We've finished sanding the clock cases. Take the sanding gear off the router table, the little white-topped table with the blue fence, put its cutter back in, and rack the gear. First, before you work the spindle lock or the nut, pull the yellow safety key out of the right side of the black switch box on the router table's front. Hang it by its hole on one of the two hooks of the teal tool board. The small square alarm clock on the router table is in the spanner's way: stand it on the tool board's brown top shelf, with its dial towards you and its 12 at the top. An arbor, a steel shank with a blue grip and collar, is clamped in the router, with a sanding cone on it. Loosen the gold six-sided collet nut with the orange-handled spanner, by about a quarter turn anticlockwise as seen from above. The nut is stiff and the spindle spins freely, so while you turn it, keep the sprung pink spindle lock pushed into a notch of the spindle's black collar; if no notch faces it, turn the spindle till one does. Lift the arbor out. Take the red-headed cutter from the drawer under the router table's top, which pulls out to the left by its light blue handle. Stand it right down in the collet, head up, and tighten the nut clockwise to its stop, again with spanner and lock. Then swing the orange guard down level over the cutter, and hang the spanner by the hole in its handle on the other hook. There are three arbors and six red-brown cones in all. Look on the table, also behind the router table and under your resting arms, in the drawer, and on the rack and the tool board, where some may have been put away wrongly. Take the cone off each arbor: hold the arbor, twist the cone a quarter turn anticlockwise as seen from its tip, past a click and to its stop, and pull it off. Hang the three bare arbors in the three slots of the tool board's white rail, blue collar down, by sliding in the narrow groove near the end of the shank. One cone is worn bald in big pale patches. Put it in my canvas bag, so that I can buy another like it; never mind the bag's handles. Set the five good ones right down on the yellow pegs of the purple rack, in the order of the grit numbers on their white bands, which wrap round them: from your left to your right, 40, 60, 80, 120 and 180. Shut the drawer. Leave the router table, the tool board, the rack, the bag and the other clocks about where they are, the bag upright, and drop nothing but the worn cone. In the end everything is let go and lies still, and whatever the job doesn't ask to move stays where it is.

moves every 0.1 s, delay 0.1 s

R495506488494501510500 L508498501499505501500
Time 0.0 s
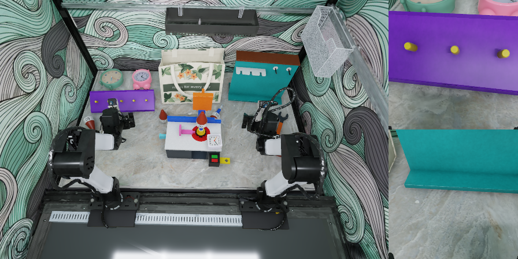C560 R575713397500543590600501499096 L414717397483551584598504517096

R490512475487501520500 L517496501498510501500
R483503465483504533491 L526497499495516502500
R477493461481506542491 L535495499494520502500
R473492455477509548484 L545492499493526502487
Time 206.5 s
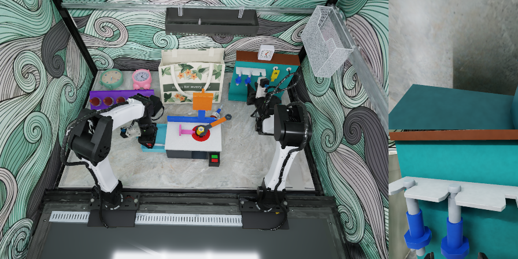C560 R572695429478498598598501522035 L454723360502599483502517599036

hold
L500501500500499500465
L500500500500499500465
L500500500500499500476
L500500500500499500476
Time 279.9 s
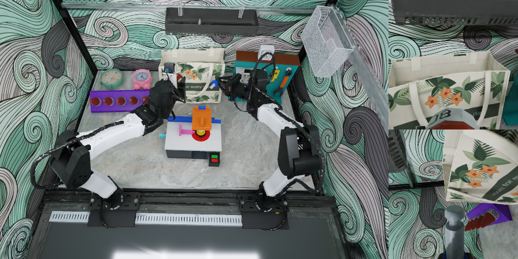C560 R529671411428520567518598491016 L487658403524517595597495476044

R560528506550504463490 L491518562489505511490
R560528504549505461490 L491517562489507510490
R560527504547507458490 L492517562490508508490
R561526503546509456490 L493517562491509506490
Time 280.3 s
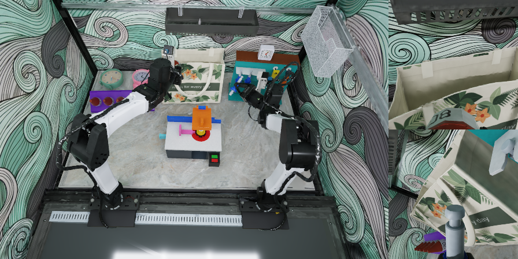C560 R552684416439511578550582527016 L482661425523528593597500476044

R560520507545511454490 L494519559492511505490
R558515510545513452490 L495521557493512504490
R546510512539512456490 L498519547495511503490
R535505513535511460490 L501516538497510502490
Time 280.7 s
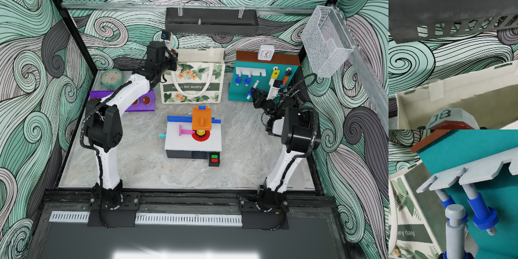C560 R573695421453502588580542542016 L478665446527533590596500471044

R518495516526509471490 L506516526499508501490
R506492518518508480490 L508514520501505500490
R499491516511507488490 L509516514
R495493515507506494490 L508514513501501500490
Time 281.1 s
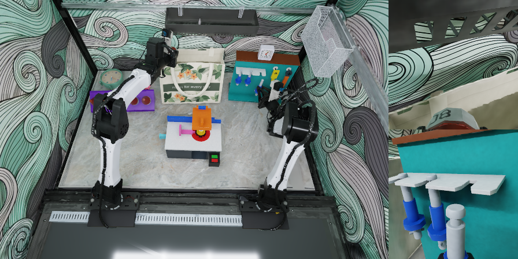C560 R580696427460492591591508541016 L479671455531535588594500467044

R496499509503505497490 L505506510
R499504504500504499490 L504498508
R501507500 L503493505503501500490
R500507499 L502492505503501500490
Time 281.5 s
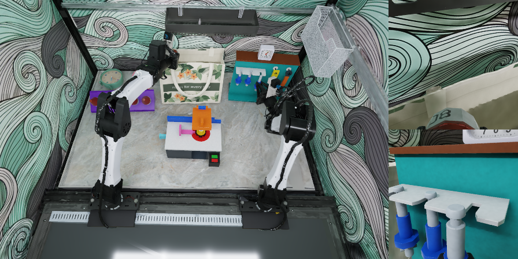C560 R579694430463489592593502538016 L479675456531536588594500467044

R499507499 L502495504
R498507499 L502497504
R498507499 L502498503
R498507498 L501500502
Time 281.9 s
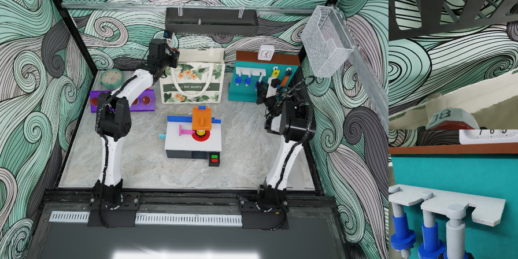C560 R580693430464489593593501536016 L480674457531535588594500467044

R498507498
R499505498
R499503499
hold
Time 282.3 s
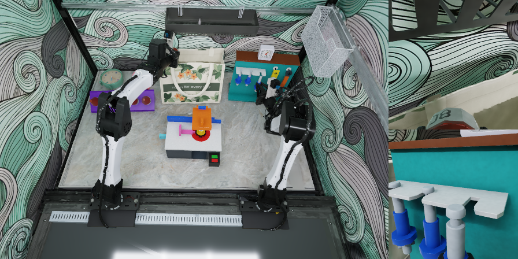C560 R579695430464490593593502536016 L480674458532534588594501466044

hold
hold
R500501501 L500500500500500499520
R501500503500502500490 L500500500500500499520
R502500504 L500500500500500499518
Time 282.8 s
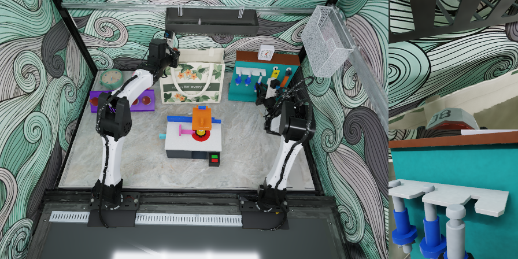C560 R579695430464490593593502536016 L480673458532534588594500466053

R502498505500503500490 L499502500
R503498506 L499503499
R503497506 L499503499
R502497506 L494493488497500501500
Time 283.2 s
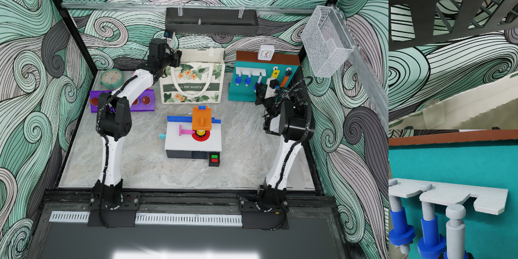C560 R579696431466490594594503534016 L480673458533533589594500465062

R502496505 L490482476496500502500
R501496505 L484472464494500500500
R502495505 L480458455494500499500
R502495505 L470457443493501498500
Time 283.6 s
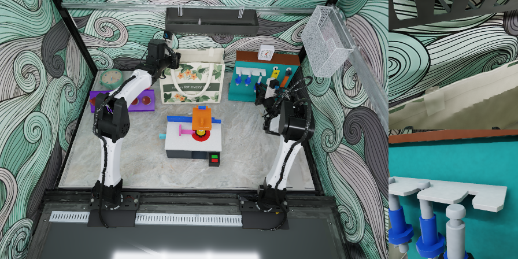C560 R579696431467491594594503534016 L479672453533537587594500465062

R501495504 L463469434490501499500
R501498502 L453492427487501502506
L448507427485501505506
L447517427485501505507
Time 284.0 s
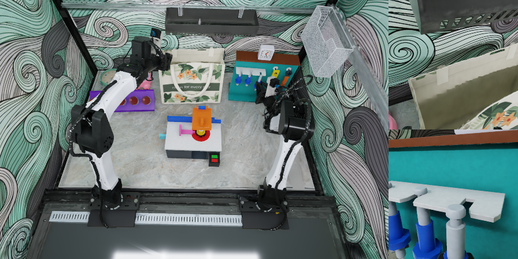C560 R580695432467490594594502534016 L469660434534542584593497464066

L449519426486501505500
L450519426487501504506
L451518425489500503500
L451518426490498503506
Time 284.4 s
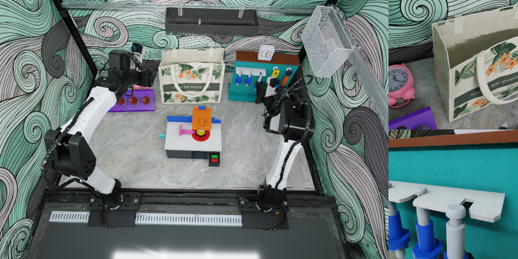C560 R580695432467490594594502534016 L452664413532552579594495466074

L452521425491496502500
L453522427493494502500
L454524427494493502500
L454522429496490502500
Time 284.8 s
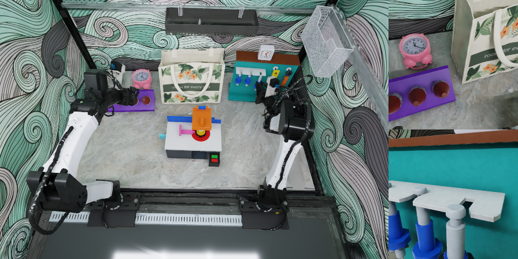C560 R580695432467490594594502534016 L436667391525556579596494474079

L455519432499487502500
L461516440501486503500
L466515447502486503500
L476513462501489503500
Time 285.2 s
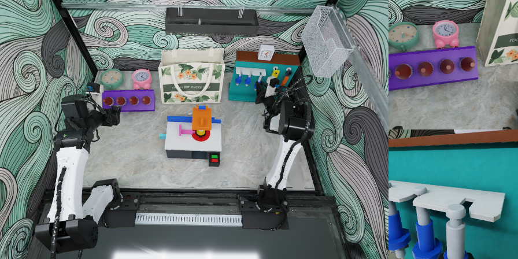C560 R580695432467490594594502534016 L421667371510551585599497490079

L482511473501492503500
L492513484498496501500
L497514490497499501500
L501513493496500500500
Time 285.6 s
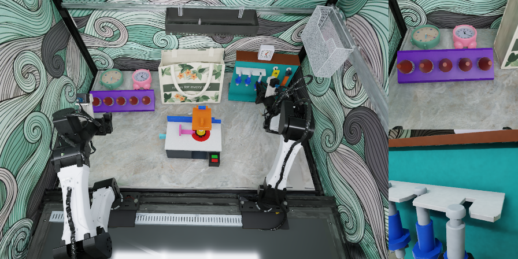C560 R580695432467490594594502534016 L416667364500546589600500499079

L501513493496500500500
L501512493496500500500
L500512493496500500500
L501510494
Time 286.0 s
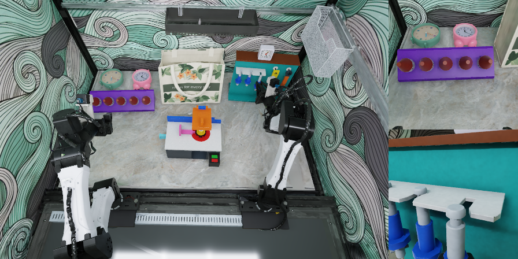C560 R580695432467490594594502534016 L416668363500547588600500499079

L501507496
L500503498
hold
hold
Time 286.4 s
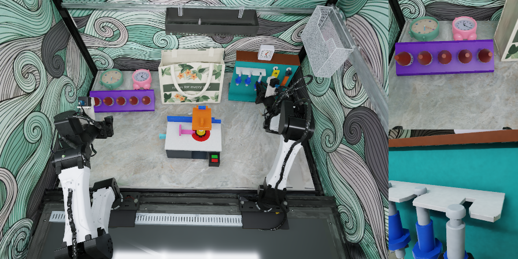C560 R580695432467490594594502534016 L416670362501550587600500499079

hold
hold
R500499501500501500490
R500499502
R501499502
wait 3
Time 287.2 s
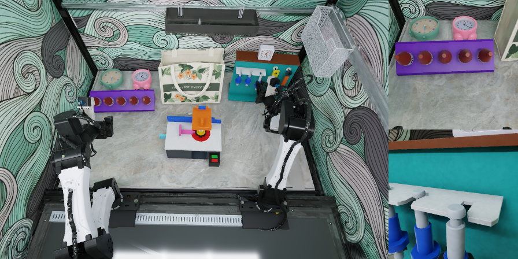C560 R580695432467490594594502533016 L416670362501550587600500499079

hold
hold
hold
hold
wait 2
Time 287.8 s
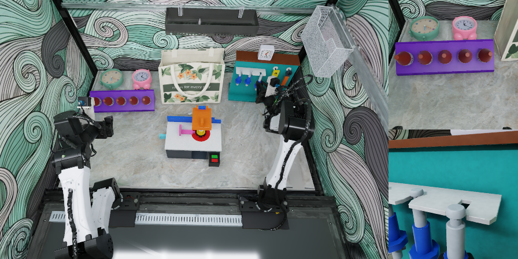C560 R580695432468490594595502533016 L416670362501550587600500499079

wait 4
R500499501500502501490
R501499503500504501490
R501499503500505501490
R501499503500505501490
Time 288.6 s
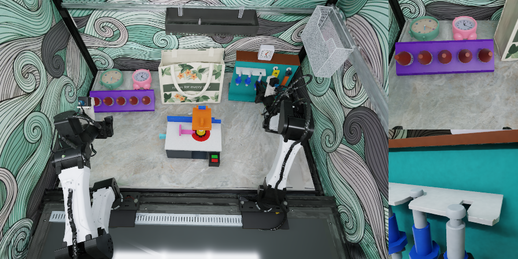C560 R580695433469490595595503531016 L416670362501550587600500499079

R503499503500506501490
R503498503501506501490
R503498503501506501490
R503498503501506501490
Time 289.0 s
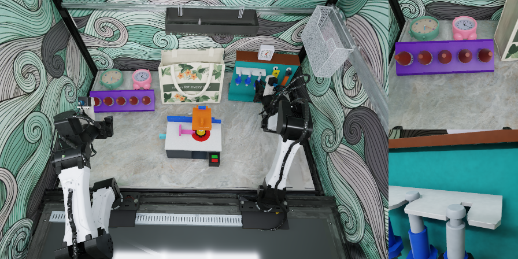C560 R580695434474490596596504526016 L416670362501550587600500499079

R502498504501506501490
R501499504500506501490
R501499506500504501490
R500500507
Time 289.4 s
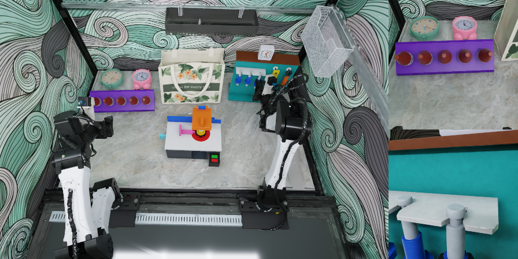C560 R580695435480490597598504521016 L416670362501550587600500499079

R500499508
R500500508
R500500505
R500500503
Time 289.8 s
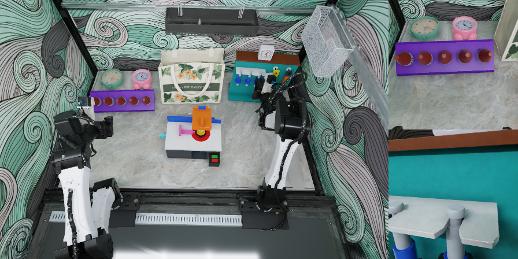C560 R580695438481490598598505519016 L416670362501550587600500499079

hold
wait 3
R499500500501499500521
R499500500501499500521
R504492484503500500517
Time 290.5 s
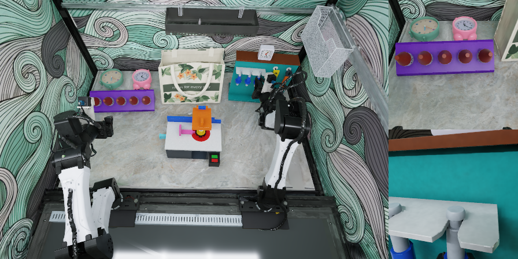C560 R580695438481490598598505519027 L416670362501550587600500499079

R509485467506501499500
R512491454501503500500
R514490451499505500500
R509486448492509501510
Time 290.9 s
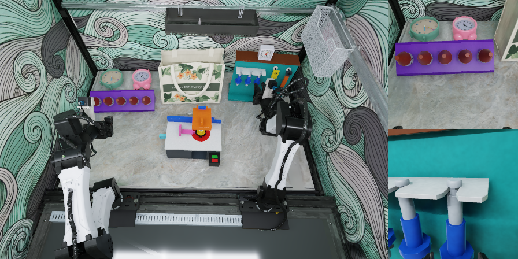C560 R582698430483493598598506517035 L416670362501550587600500499079

R504489445485513502510
R503485442484516501519
R502484442485516499514
R503491441486515498520
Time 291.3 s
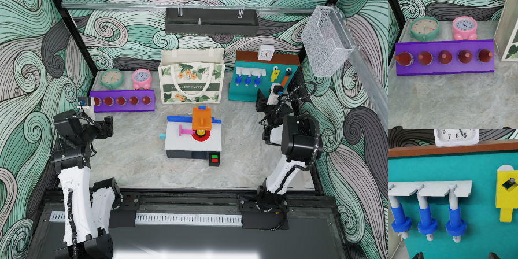C560 R583689413493500600599507507055 L416670362501550587600500499079

R504497440486515498513
R503498442488514497515
R501496443490513497509
R501494445494511497505
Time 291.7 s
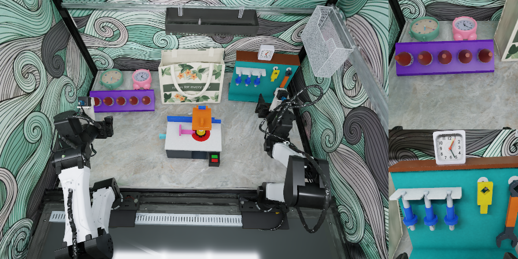C560 R582677395505503600600505495077 L416670362501550587600500499079

R501493446496510497500
R500496457498507497500
R499498468499505498500
R501510483496504499500
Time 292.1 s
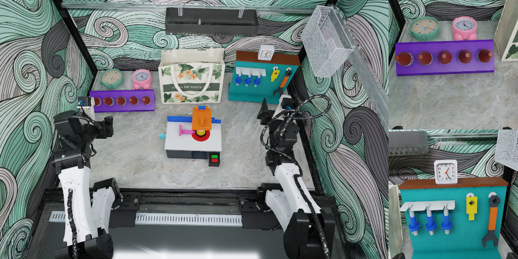C560 R580665380512495599599503488079 L416670362501550587600500499079

R503517492494503499500
R504521497493502499500
R503518497495502499500
R503515497496501500500
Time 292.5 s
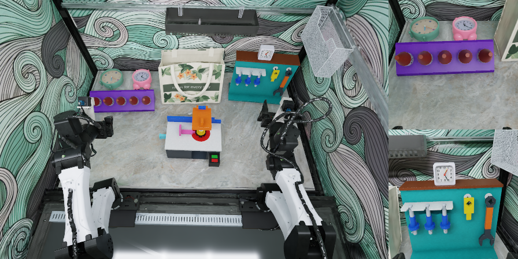C560 R580665377513496599599502487079 L416670362501550587600500499079

R503514497497501500500
R502510497
R501505498
hold
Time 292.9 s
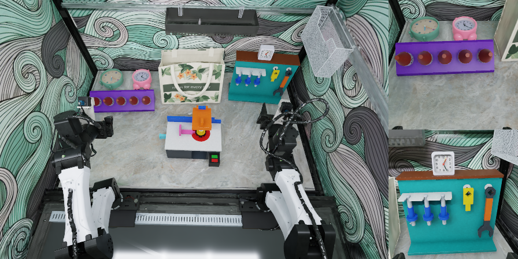C560 R580669377514500599599501486079 L416670362501550587600500499079

R501498499
R500498499
hold
hold
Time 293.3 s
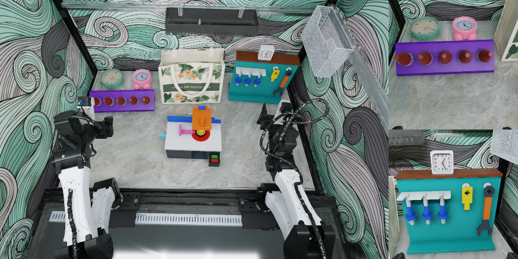C560 R581670377514500599599501486079 L416670362501550587600500499079

R486496500498494499500
R473492500496488499500
R452492497491479499482
R436489495487473498482
R425492491482468497467
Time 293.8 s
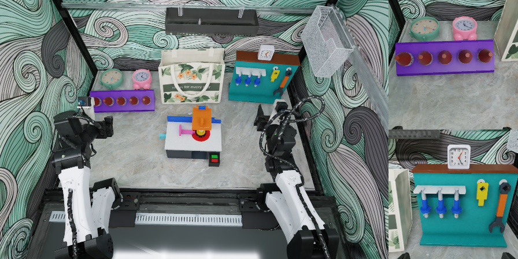C560 R572669376502505600600500498067 L416670362501550587600500499079

R421500489477466495476
R421503485475466493463
R420507483473466491474
R422508479473468489473
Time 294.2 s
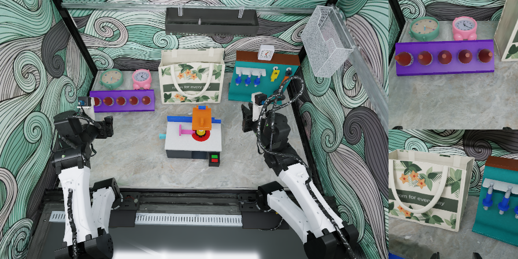C560 R547664372468523592594498534021 L416670362501550587600500499079

R424506477473469489486
R434508478475474488500
R444513480476478487500
R463517484482485488500
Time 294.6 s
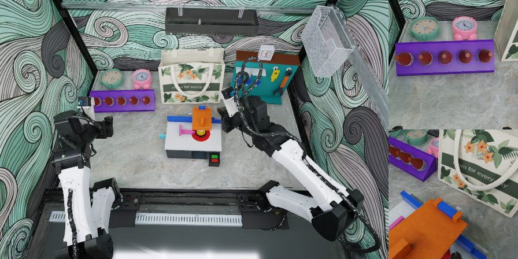C560 R523666367446549569579499562000 L416670362501550587600500499079

R477521489487491490500
R492524492492496493500
R497523495496498496500
R499515497
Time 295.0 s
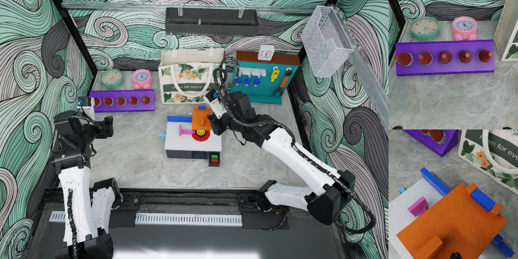C560 R516672364446563556572501569000 L416670362501550587600500499079

R498509498
R497498500
R496495501
R496495500
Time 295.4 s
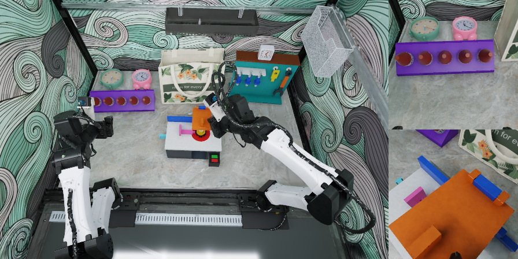C560 R517677363448566554572501569000 L416670362501550587600500499079

R496496500
R497496500
R498497501
R499498501
R499498500
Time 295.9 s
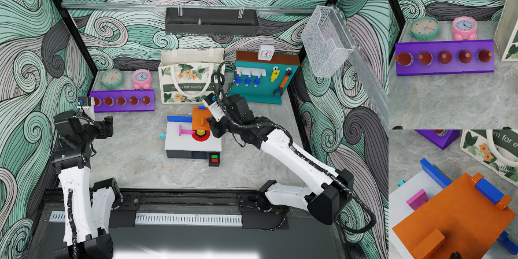C560 R516676363447565555572500570000 L416670362501550587600500499079

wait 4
R500499500501500501500
R501498500502500502500
R501501499
R501505499
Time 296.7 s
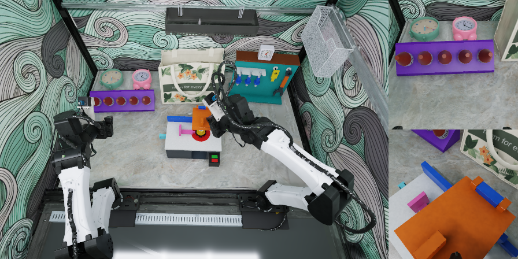C560 R515675363446563555572500570000 L416670362501549587600500499079

R501510500
R501512500
R501513500
R501512501
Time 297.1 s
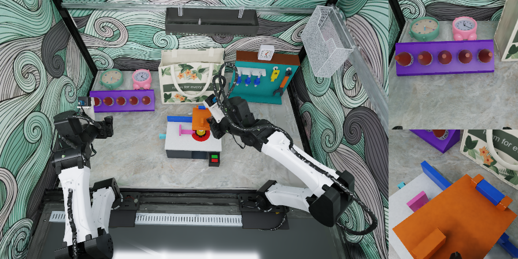C560 R516677363445562556572500570000 L416670362501549587600500499079

R500511501
R500511501
R501511501
R501512500
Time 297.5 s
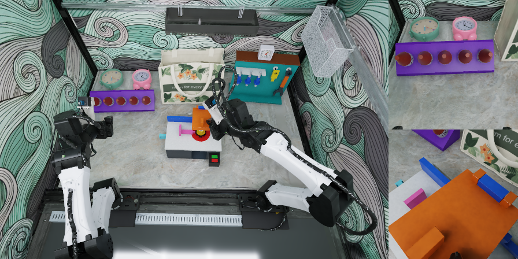C560 R515679363445562556572500570000 L416670362501549587600500499079

R501513500
R502514499
R502512499498501499500
R501513499497501498500
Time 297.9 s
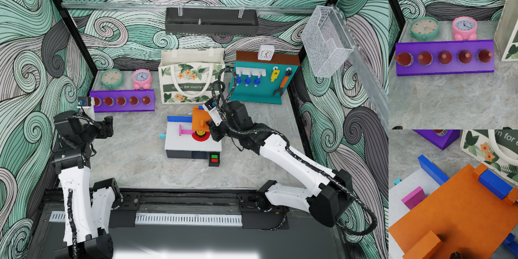C560 R515682363445561556572500570000 L416670362501549587600500499079

R501515499496500497500
R500515499496500497500
R501515499496500497500
R501515499496500497500
R502515499496500497500
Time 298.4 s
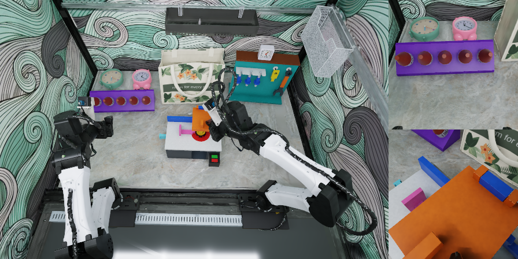C560 R515682364445561557571500570000 L416670362501549587600500499079

R502515499496500497500
R502515499496501497500
R502515498496501497500
R503515497496501497500
R503515496495500497500
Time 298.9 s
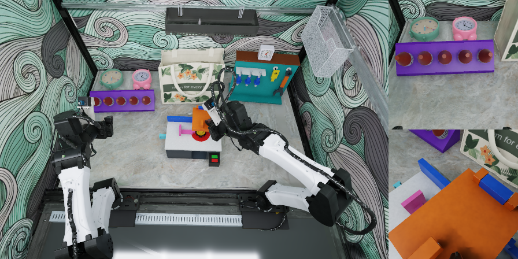C560 R515682364444560557571500570000 L416670362501549587600500499079

R503514496495500497500
R504514495495500496500
R504514495495500496500
R504514495495500496500
R506501494496501497500
R507487493498501498500
R507479493499501499500
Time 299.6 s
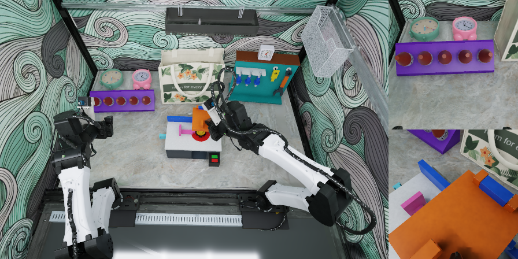C560 R514682364444560557571500570000 L416670362501549587600500499079

R507473493501501500500
R513465498503506503514
R519458502504511505506
R533454503506517506533
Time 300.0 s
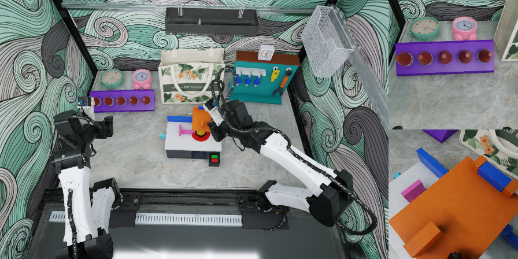C560 R517681362448565555573500569005 L416670362501549587600500499079

R545453502506522506528
R559458499506527505540
R566461497506530505540
R562465497507528505534
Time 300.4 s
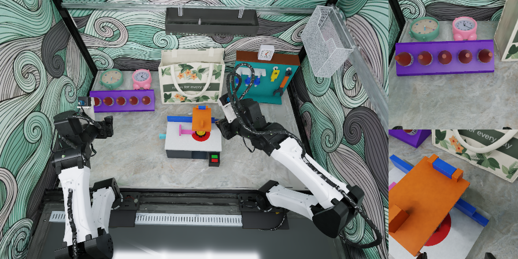C560 R531674362460564565585500553056 L416670362501549587600500499079

R554468497507525504514
R537472499507518504500
R525475501507513504500
R514475502507508504500
